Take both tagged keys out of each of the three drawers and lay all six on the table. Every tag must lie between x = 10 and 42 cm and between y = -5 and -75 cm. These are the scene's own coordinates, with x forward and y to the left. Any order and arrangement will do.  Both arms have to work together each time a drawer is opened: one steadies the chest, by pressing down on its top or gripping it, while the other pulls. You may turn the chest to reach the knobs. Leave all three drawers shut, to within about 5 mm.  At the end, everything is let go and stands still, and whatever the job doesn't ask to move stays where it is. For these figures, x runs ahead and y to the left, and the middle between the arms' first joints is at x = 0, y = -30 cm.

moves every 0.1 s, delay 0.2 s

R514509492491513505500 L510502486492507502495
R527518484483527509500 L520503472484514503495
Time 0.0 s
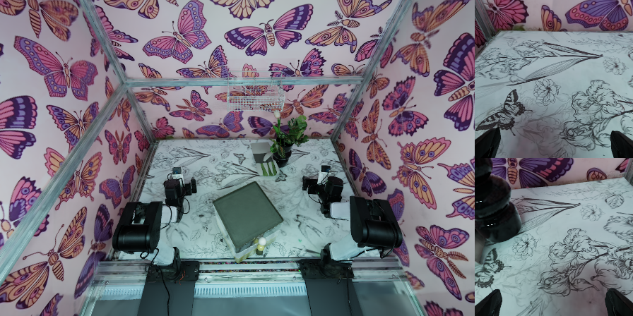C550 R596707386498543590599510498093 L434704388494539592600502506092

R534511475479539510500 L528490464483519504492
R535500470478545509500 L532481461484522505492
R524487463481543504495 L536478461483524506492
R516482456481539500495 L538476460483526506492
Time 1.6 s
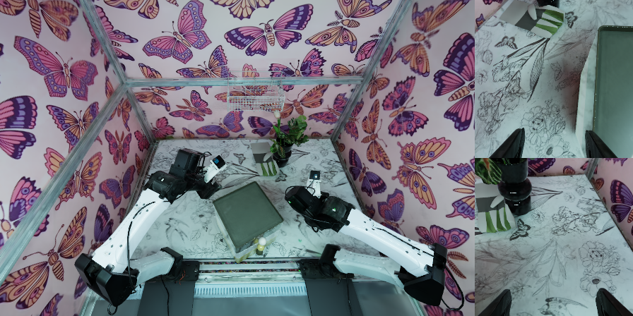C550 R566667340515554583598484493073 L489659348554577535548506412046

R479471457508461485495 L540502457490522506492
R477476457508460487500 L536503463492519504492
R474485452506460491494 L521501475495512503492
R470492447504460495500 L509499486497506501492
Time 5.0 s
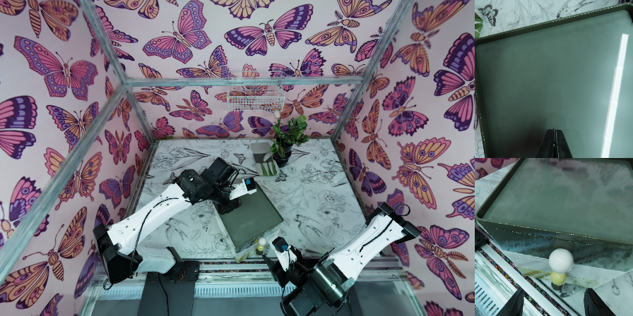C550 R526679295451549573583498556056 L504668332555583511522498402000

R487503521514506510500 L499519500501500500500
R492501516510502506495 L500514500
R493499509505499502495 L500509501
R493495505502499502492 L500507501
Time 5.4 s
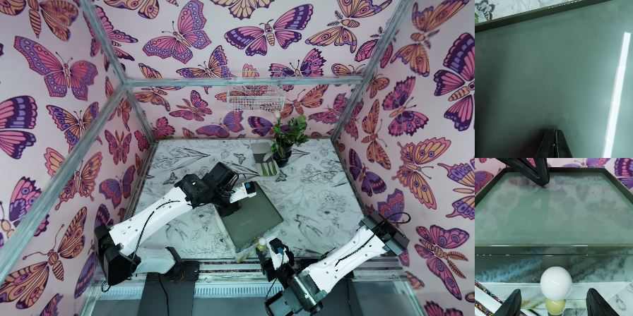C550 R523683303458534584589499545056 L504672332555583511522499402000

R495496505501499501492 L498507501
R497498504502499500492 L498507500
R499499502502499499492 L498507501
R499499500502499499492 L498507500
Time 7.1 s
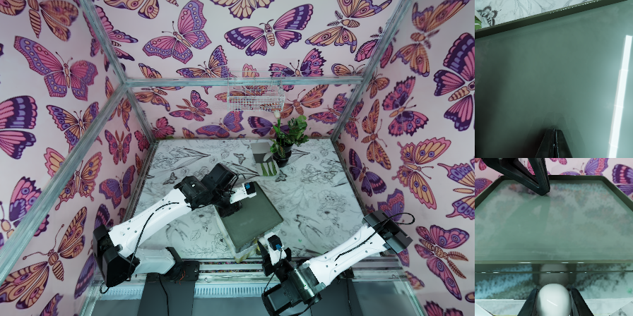C550 R522682305457532585589499545029 L505672333557581512521500402000

L498505499
L498505499
L498505499
L498505499
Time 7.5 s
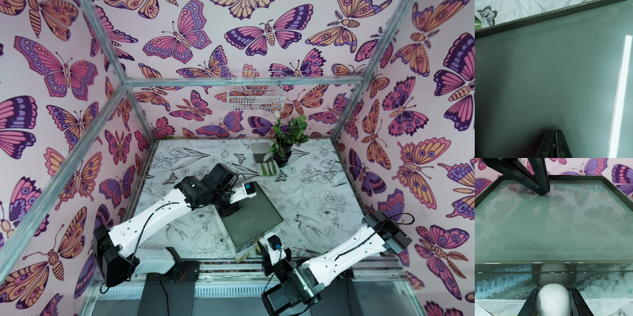C550 R522682305458533585589499545029 L505672333557581512521500402000

L498505499
L498505499
L499505499
R508503495494501495500 L499505499
R517507489488502491500 L498505499
R524508479482503487500 L498505499
R528509472477503485500 L498505499
R530509466474503483500 L498505499
R530509463471503483500 L498505499
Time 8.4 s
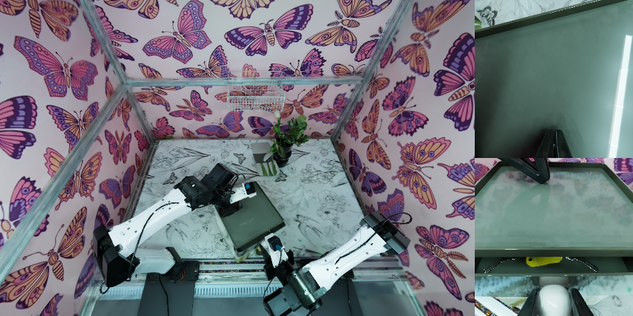C550 R526682298462549578589497545029 L505672333557581512521500402000

R531508461470503483500 L498505499
R530508459470503483500 L498505499
R530507458470503483500 L498505499
R530507456469503483500 L498505499
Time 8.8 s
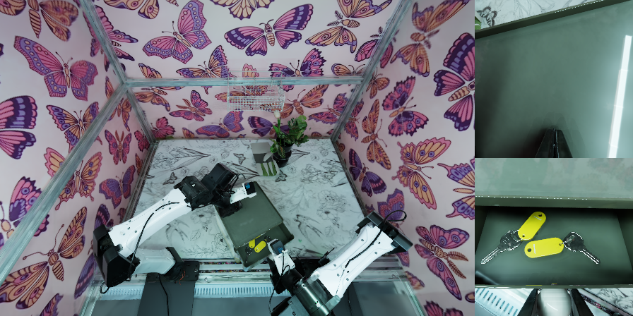C550 R532682286470573561589497546029 L505672333557581512521500402000

R528505458471503484500 L498505499
R527504458472503485500 L498505499
R523503463478502489500 L498505499
R519502468484501492500 L498505499
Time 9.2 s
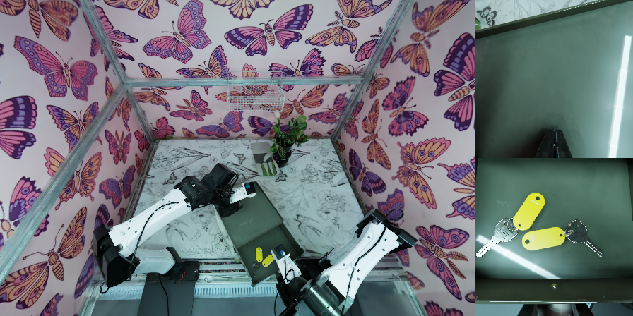C550 R537682275481589542589498546029 L505672333557581512521500402000

R514501477489501495500 L498505499
R510501484492501496500 L498505499
R507501490493501497514 L498505499
R506501492494501498514 L498505499
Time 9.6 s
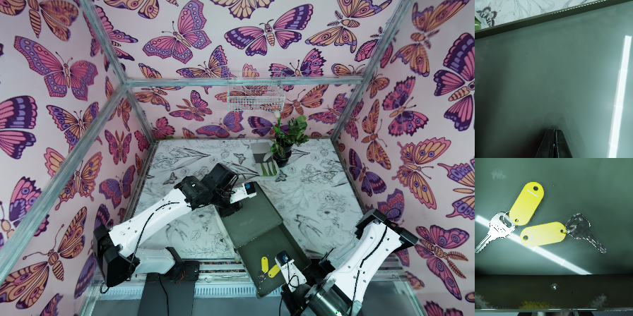C550 R540682270484592535589498546029 L505672333557581512521500402000

R506502493495501498510 L497505499
R508504495496501497500 L497505499
R507504496497501497500 L497505499
R506503498498501498500 L497505499
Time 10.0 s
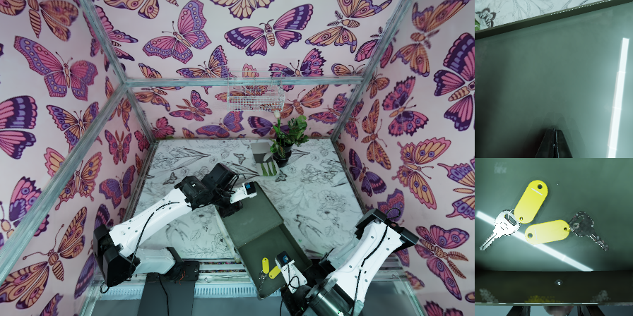C550 R540681268484593532589499546042 L505672333558581511520499402000

R504503500 L497505499
R503502501 L497505499
R502502501 L497505499
L497505499
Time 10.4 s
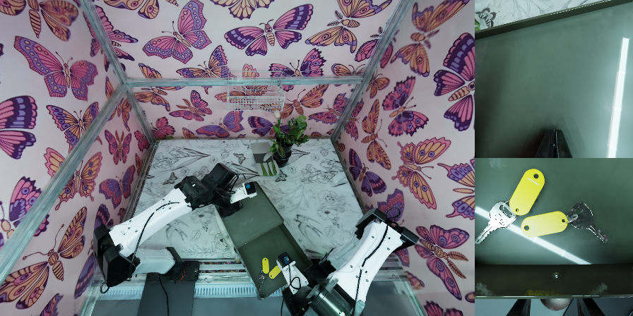C550 R541682267486594530589499546042 L505672333558581511520499402000

L497505499
L497505499
L497505499
L497505499
L497505499
R499484502499501504500 L497505499
R498467503498503507500 L497505499
R493455499492506519500 L497505499
R489449498487507529500 L497505499
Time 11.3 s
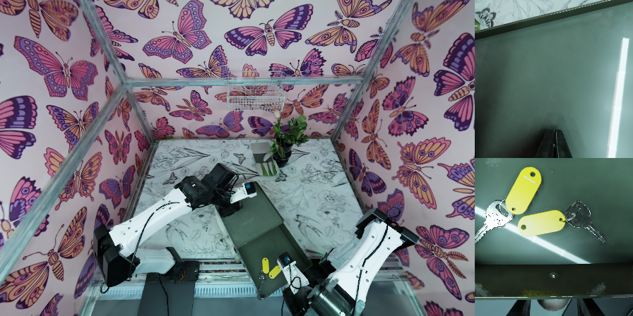C550 R541680267485594529589501545042 L505672333558581511520499402000

R491452503486507532500 L497505499
R487453504486507534500 L497505499
R479470511493504519500 L497505499
R473487518501502504500 L497505499
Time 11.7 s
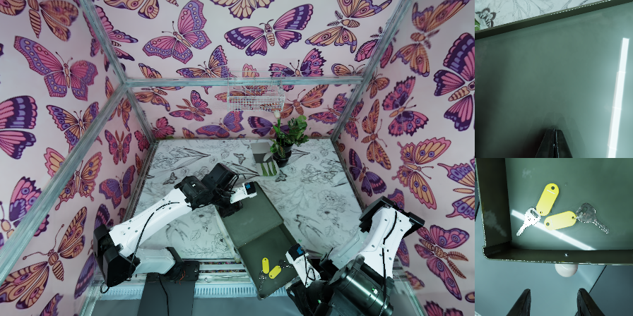C550 R540666267459590516587532538042 L505672333558581511520499402000

R463510531509503486500 L497505499
R460526536511501475500 L497505499
R460539534510500472500 L497505499
R464543531508500474500 L497505499
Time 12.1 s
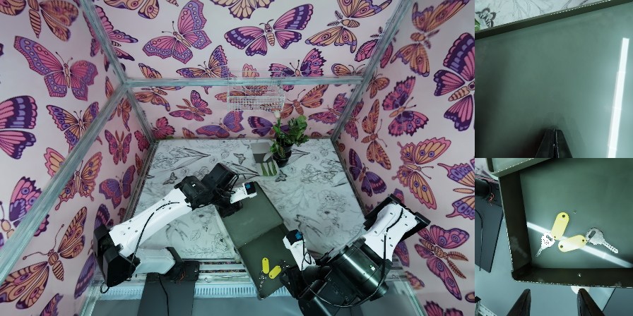C550 R531666277467591525592526529042 L505672333558581511520499402000

R479535518503499485500 L497505499
R489530508501498493500 L497505499
R496518502 L497505499
R496509500 L497505499
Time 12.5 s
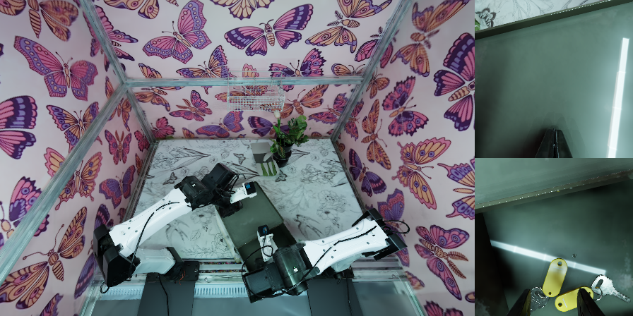C550 R524682286492594533596499526042 L505672333558581511520499402000

R493500499498499502500 L497505499
R495499499 L497505499
R496498499 L497505499
R496498499 L497505499
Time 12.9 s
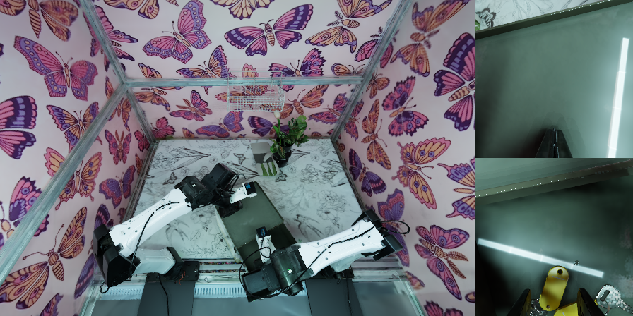C550 R524683286492594533596499527042 L505672333558581511520499402000

R497498500 L497505499
R497498500 L497505499
R497498500 L497505499
R498498500 L497505499
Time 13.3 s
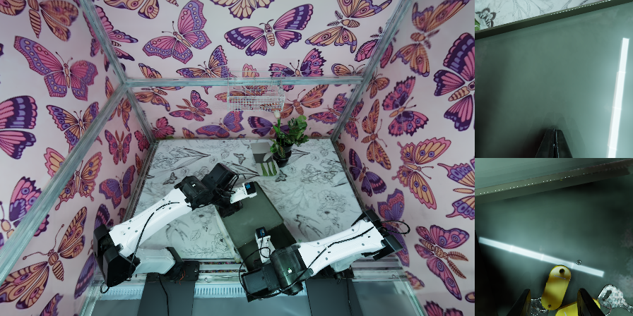C550 R524683286492594532596499528042 L505672333558581511520499402000

R498498500 L497505499
L497505499
L497505499
L497505499
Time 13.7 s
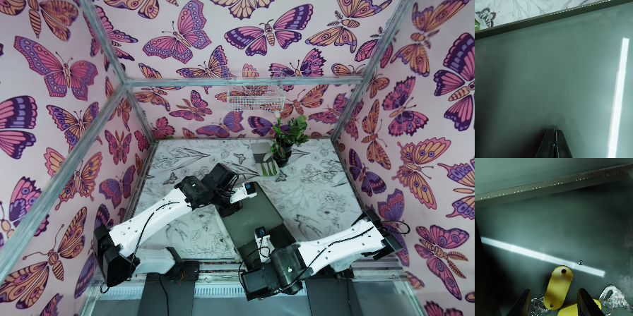C550 R523683285491594532596500528042 L505672333558581511520499402000

L497505499
L497505499499499503500
R499507499500500501500 L497505499
R497513497500500502500 L497505499
R501519497 L496505500499499503500
R506521498500500499500 L496505500
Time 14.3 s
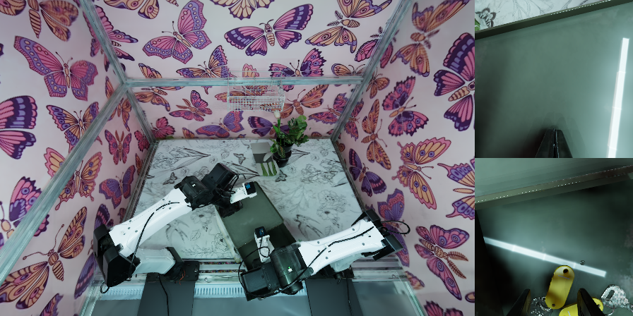C550 R522684285490594531596501528042 L505672333558581511520499402000

R506515499 L497505499
R504507499 L497505499
R504506498500500499495 L497505499
R504506498500500499495 L496505500499499503500
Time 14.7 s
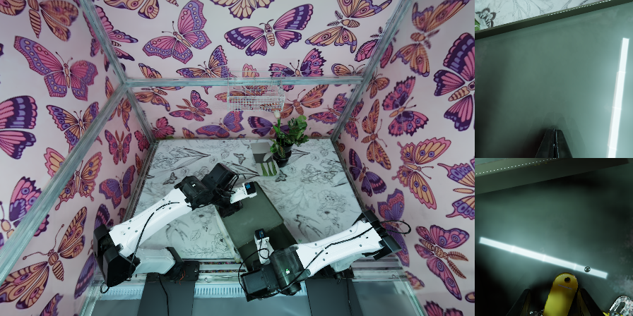C550 R523687285490594532596501528042 L505672333558581511520499402000

R504506498500500499492 L496505500
R504506498500500499492 L497505499
R503506498500500499492 L497505499
R501506498500500499492 L497505499
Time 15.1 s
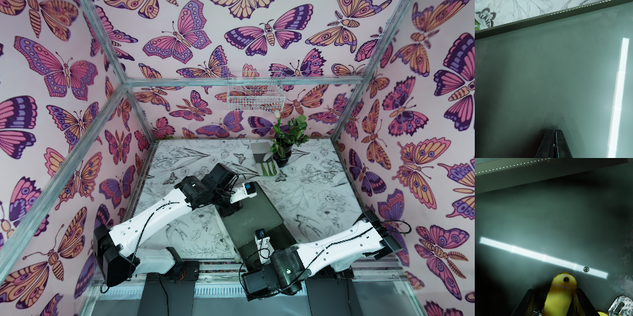C550 R523687286490594532596501528033 L505672333558581511520499402000

R500506498500500499492 L496505499499499503500
R499505497499500499492 L497505499
R499505497499500499492 L497505499
R499505497499501499492 L497505499499499503500
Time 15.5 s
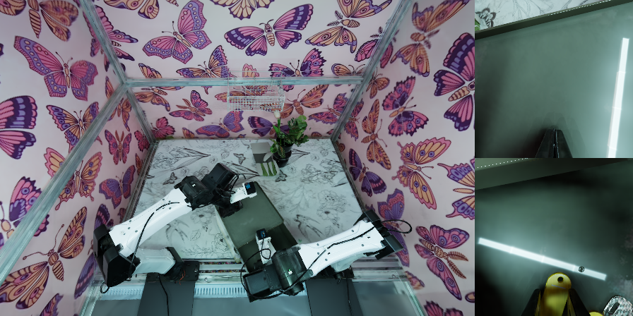C550 R524687286490594533596500529023 L505672333558581511520499402000

R499505497499500499492 L496505500499499502500
R499505497499500499492 L496505500499499502500
R500505497499500499495 L497505499499499503500
R500505498499500499506 L497505499
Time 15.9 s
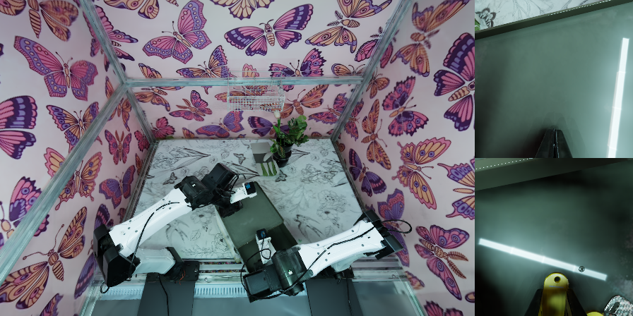C550 R524687286490594533596501528021 L505672333558581511520499402000

R500505498 L497505499
R501501499499500498500 L496505500499499503500
R502497500499500497500 L496505500
R500493499 L497505499
R497488499499500499500 L497505499
R498489499 L497505499
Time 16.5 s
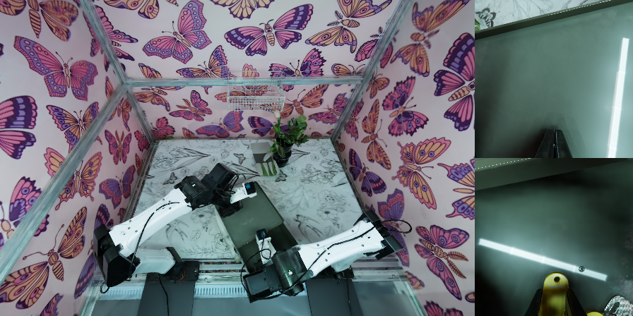C550 R524687285490594533596500528021 L505672333558581511520499402000

R500489501 L497505499
R502490503 L497505499
R502489504 L496505500
R502490504 L496505500499499503500
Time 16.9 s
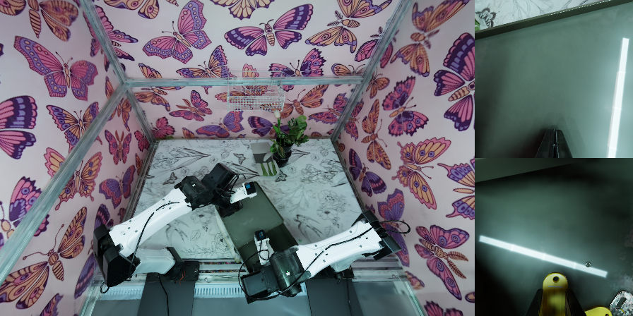C550 R523687284490595531596500528021 L505672333558581511520499402000

R502490504 L497505499499499503500
R502491504 L497505499
R502493504 L497505499
R502496503 L496505500499499503500
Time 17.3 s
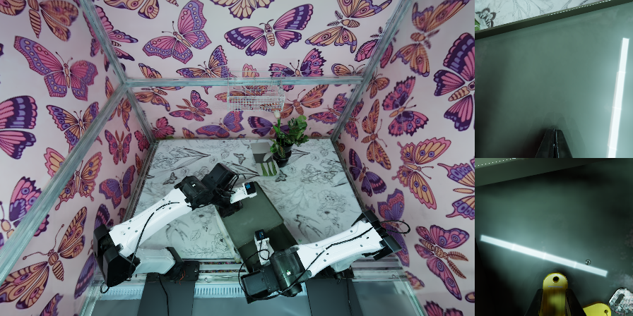C550 R523686284490595531596501528021 L505672333558581511520499402000

R501498503 L496505500
R500498502 L497505499
R499499502 L497505499
R499499502 L497505499
